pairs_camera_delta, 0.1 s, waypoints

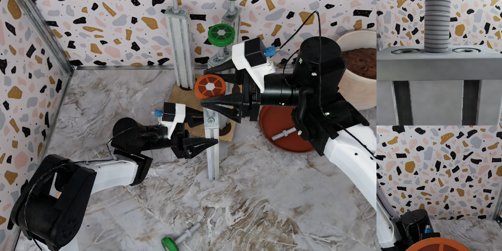R 40 -69 560, -99 -4 14, 10 -88 46, 58. L 53 8 699, 97 -14 -20, 2 86 -52, 61. Camera 853, -8 -51 -85

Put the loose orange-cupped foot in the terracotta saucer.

R: position x=+0 y=-3 z=-24 rotation rx=+6.9 ry=-2.5 rz=-1.8 grip=-40 | L: position x=-1 y=+0 z=+0 rotation rx=+0.0 ry=+0.1 rz=+0.2 grip=-40
